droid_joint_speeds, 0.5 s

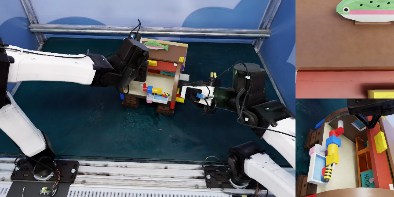R joints 22 27 25 -19 -31 -64, 184 -138 203, 55 77 -33, 65 -14 75, 27. L joints -55 86 57 -7 -38 -24, 317 26 188, 86 -18 -48, -20 -98 0, 0. Camera -296 -34 686, 67 3 -74, 4 -100 0

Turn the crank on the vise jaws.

[0.00, 0.00, 0.00, 0.00, 0.00, 0.00, 0.71, 0.01, 0.02, 0.05, -0.03, 0.01, 0.00, 1.00]
